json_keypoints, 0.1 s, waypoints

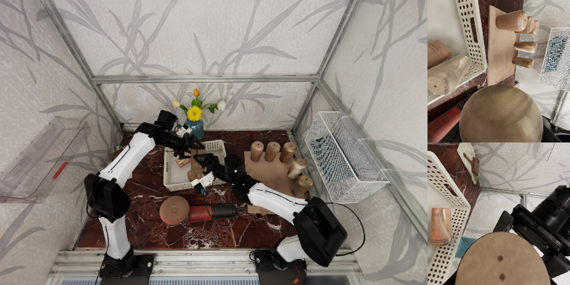R 331 12 257, 56 82 -14, 0 17 99, 60. L 383 16 260, 2 -79 -61, 1 -61 79, 68. Camera -91 -45 878, 64 -1 -76, -4 -100 -1
{"right": {"points": [263.4, -86.3, 273.7, 330.6, 4.9, 217.3, 331.0, 18.2, 296.7]}, "left": {"points": [380.9, 111.0, 332.7, 384.0, -10.7, 294.2, 382.8, 42.7, 224.8]}}

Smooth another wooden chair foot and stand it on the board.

{"right": {"points": [263.9, -86.7, 271.4, 331.0, 2.0, 198.4, 330.6, 21.2, 311.6]}, "left": {"points": [380.0, 111.1, 332.6, 383.7, 1.9, 277.9, 383.1, 30.1, 241.2]}}
